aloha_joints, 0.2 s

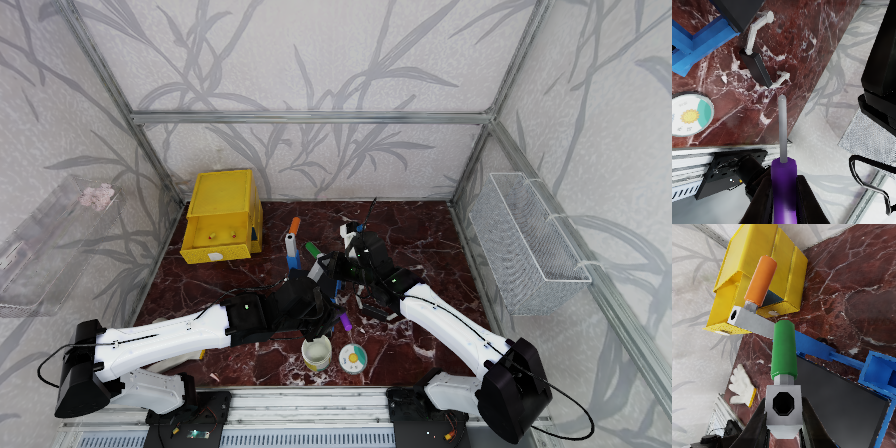R joints 36 72 54 -13 -15 42, 299 -41 237, 52 70 -49, 26 -68 -68, 22. L joints -67 81 65 -25 -1 -106, 163 -76 223, 31 -69 -65, 49 -47 73, 16. Camera -119 -61 903, 63 -1 -77, -1 -100 1
[-1.167, 1.405, 1.132, -0.433, -0.026, -1.848, 0.18, 0.626, 1.262, 0.935, -0.219, -0.268, 0.736, 0.24]

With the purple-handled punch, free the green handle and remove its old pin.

[-1.082, 1.261, 1.035, -0.454, 0.295, -1.816, 0.00, 0.580, 1.223, 0.801, -0.006, -0.526, 0.777, 0.13]
